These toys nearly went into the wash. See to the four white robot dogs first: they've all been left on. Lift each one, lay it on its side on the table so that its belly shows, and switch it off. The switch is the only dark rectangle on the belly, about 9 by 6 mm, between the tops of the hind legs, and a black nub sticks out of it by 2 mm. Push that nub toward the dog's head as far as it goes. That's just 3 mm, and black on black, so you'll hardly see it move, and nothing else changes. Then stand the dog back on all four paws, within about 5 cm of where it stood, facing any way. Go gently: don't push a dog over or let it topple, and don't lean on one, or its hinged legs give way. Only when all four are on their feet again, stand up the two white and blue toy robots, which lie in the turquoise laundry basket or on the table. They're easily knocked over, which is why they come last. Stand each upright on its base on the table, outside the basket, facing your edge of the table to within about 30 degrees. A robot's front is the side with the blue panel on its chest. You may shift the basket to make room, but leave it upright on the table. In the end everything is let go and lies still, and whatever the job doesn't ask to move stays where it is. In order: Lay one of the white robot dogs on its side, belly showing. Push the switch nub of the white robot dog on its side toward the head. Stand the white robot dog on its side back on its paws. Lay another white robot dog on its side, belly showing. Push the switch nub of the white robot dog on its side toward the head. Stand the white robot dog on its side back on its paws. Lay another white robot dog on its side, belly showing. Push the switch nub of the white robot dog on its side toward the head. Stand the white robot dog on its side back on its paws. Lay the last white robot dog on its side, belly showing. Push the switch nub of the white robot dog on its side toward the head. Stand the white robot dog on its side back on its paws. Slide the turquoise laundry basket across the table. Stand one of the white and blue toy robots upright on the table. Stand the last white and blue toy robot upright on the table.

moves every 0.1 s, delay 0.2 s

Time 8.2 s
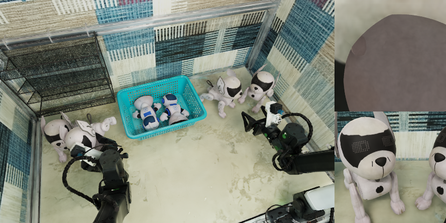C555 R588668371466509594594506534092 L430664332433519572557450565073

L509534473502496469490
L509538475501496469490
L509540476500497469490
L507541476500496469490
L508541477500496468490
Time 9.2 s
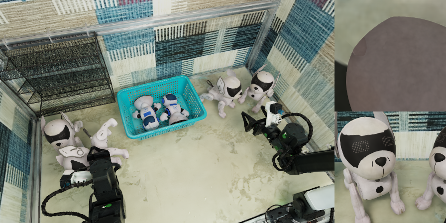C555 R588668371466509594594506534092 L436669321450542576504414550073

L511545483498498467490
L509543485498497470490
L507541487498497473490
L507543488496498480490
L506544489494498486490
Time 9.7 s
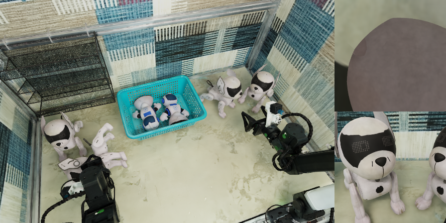C555 R588668371466509594594506534092 L436675318463552577473415544073

L507540490494499491490
L505533492495499494490
L503527493496499496490
L503526493496499497490
L503527492495499497490
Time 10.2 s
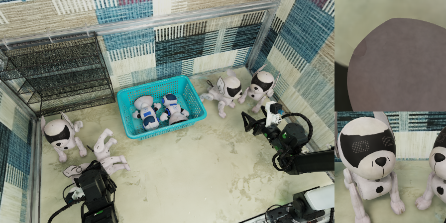C555 R588668371466509594594506534092 L437684317469557576462419545073

L504528490494500497490
L504528490494499496490
L504525490494500497490
L504523490495499497490
L504522490495500497490
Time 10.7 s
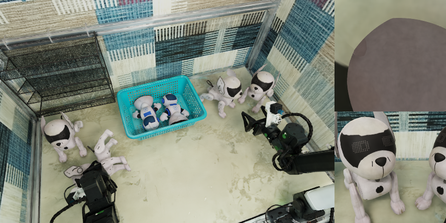C555 R588668371466509594594506534092 L437686317469557576462419545073

L504522490494499497490
L504522490494499496490
L504522489494499496490
L503519490494499497490
L502513493496500498490
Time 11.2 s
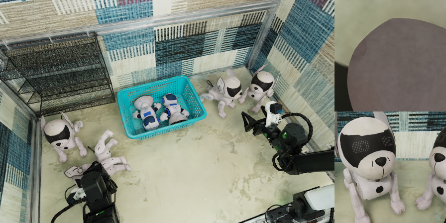C555 R588668371466509594594506534092 L437688317469557576461419545073

L501506497
L500503497
L500504497
L500504497
L501504497
L501504497
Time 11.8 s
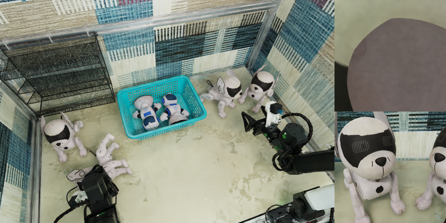C555 R588668371466509594594506534092 L438691315470560574460421547073

L501503498
L501503498
L501503498
L501503498
L501503498
L501503498498500499514
L501503497498500499508
L501503497498500499511
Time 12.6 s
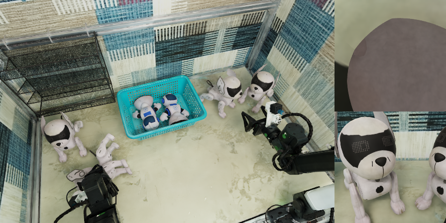C555 R588668371466509594594506534092 L438691315470560575460421547073

L501503497
L503500490497499501500
L505498483496499503500
L510493472495499503500
L514494463492499501500
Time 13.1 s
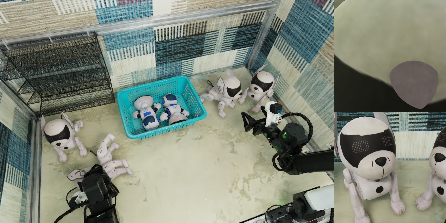C555 R588668371466509594594506534092 L438691314470560574460422547084

L512499468491499500500
L513499467490499499500
L515500464488499499500
L513494474483500498500
L510490486477501497500
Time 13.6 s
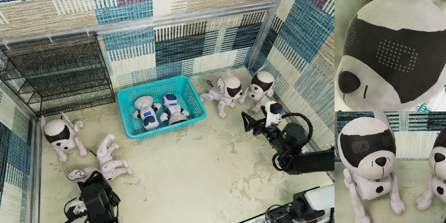C555 R588668371466509594594506534092 L441683304468560573461421547084

L505488503471503495500
L503491509468504494500
L503495508467504495500
L505496505467504496500
L506494502468504496500
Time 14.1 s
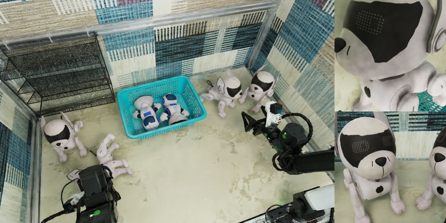C555 R588668371466509594594506534092 L444676306474578558459437566084

L506495499466504496500
L505496499467504497500
L505497499468505498500
L505500493474504499500
L505502490476503499500
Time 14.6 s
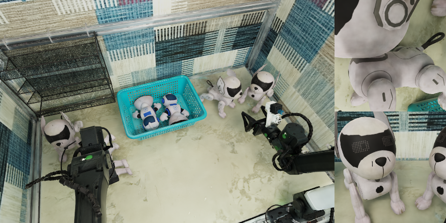C555 R588668371466509594594506534092 L445671316482593532461464585084

L504502489478503499500
L503501494480503500500
L503502493482503500500
L503502491483502500500
L503502491484502501500
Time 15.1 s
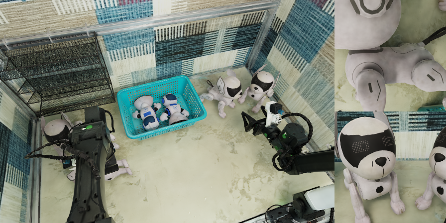C555 R588668371466509594594506534092 L446670320485598514464481591084

L502502493484502501500
L503503493484503501500
L502504490483525501500
L502503486481548502500
L502503484480567502500
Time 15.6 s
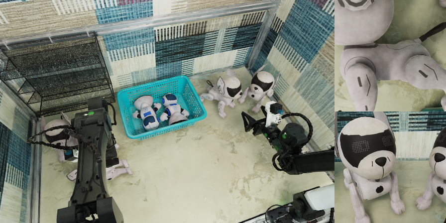C555 R588668371466509594594506534092 L446670324486599506467490594084

L501502487480576502500
L501502489480581502500
L501502490481583502500
L500501490481584502500
L500502491481585502500
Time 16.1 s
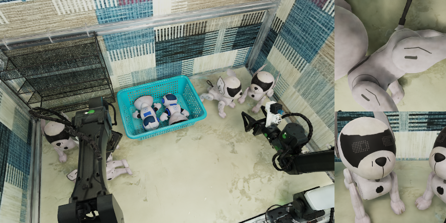C555 R588668371466509594594506534092 L446670322487599502543503590084

L500502490480585502500
L500501491481586502500
L501502491481586502500
L501502492481586501500
L501502492481585501500
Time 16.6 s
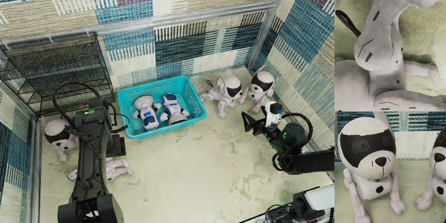C555 R588668371466509594594506534092 L446670320487599501599513511084

L501502492481585501500
L501501492481585501500
L501501493482586501500
L501502493485562501500
L502502493489539501500
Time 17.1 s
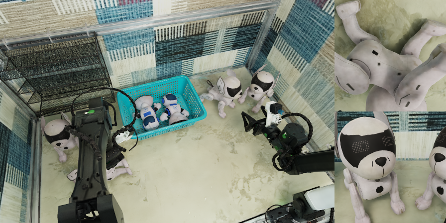C555 R588668371466509594594506534092 L444670320486599500560509421084

L502502493492520501500
L502502493493511500500
L502502494494506500500
L503502494494503500500
L502502495495502500500
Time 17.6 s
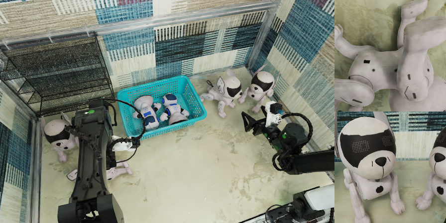C555 R588668371466509594594506534092 L444670320485599500522503403084

L502502495496500500500
L501501496
L500499498
L500499499
L500500500
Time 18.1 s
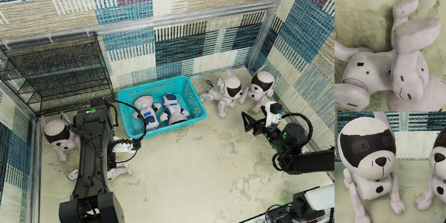C555 R588668371466509594594506534092 L444670319485599496519499402084

hold
hold
hold
L505514504501499500507
L509527508502498501508
L510533508502498500500
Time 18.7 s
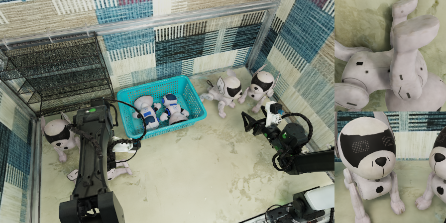C555 R588668371466509594594506534092 L444670319485599496520499402086

L508533507502498500500
L504529508503497500500
L503526506503497500500
L503524505502498500500
L503518504
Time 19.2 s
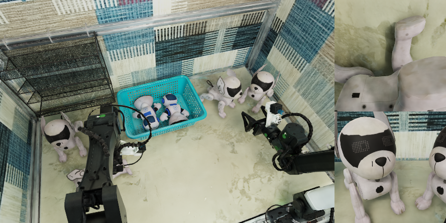C555 R588668371466509594594506534092 L448680320485599496521499402091

L502516503
L502514501
L502515499
L502515499
L502515499
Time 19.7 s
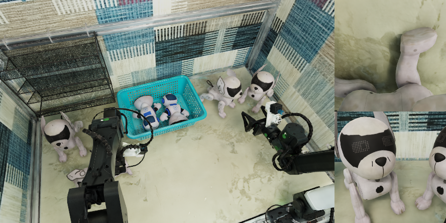C555 R588668371466509594594506534092 L448686321485599497523501403091

L502515499
L502512499
L501509499
L501506499
L501506498
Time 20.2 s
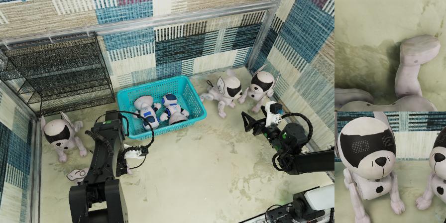C555 R588668371466509594594506534092 L449689321485599497523501403091

L501506498
L501506498
L501505498
L501503499
hold
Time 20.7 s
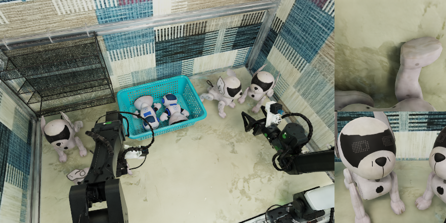C555 R588668371466509594594506534092 L449690321485599497523501403091

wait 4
L497500499
L494500498
L491500497
L490500497499502500500
L489500496499504500500
L489500495499507500500
L489500494500509500500
